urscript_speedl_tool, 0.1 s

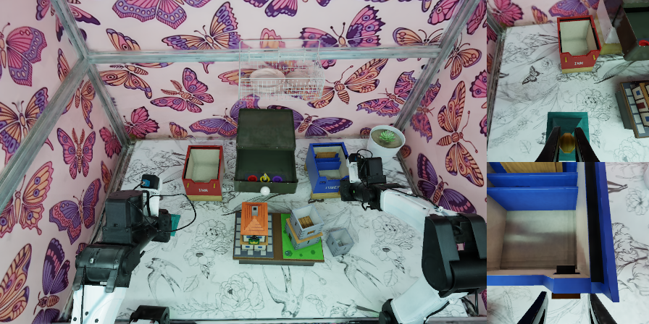R 344 811 546, -3 79 61, 100 0 5, 40. L -214 632 354, 9 66 74, 99 1 -12, 13. Camera 906, -1 77 64, 100 1 0

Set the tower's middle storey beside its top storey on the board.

speedl(in_tool([-0.039, -0.099, -0.207, 0.06, -0.16, -0.10]), a=5) # right
rq_move(146) # right
speedl(in_tool([0.000, 0.000, 0.000, 0.00, 0.00, 0.00]), a=5) # left
rq_move(236) # left
